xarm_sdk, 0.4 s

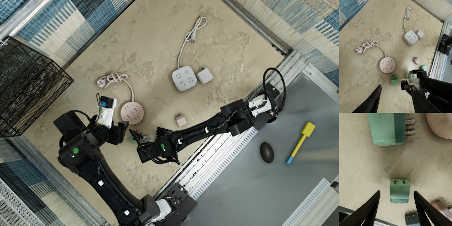R 213 126 36, 15 6 -99, 48 -88 1, 67. L 364 162 249, 5 -51 -86, -88 -43 21, 57. Camera 212 63 1011, 6 -6 -100, -73 -68 0
right.set_servo_cartesian([213.5, 125.8, 35.9, 179.1, -9.1, 28.7])
right.set_gripper_position(633)
left.set_servo_cartesian([363.6, 162.2, 248.9, 166.5, -28.1, -57.7])
left.set_gripper_position(543)

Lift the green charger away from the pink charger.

right.set_servo_cartesian([215.5, 125.2, 18.7, 179.0, -8.9, 28.8])
right.set_gripper_position(636)
left.set_servo_cartesian([363.5, 162.2, 248.9, 166.5, -28.2, -57.7])
left.set_gripper_position(538)
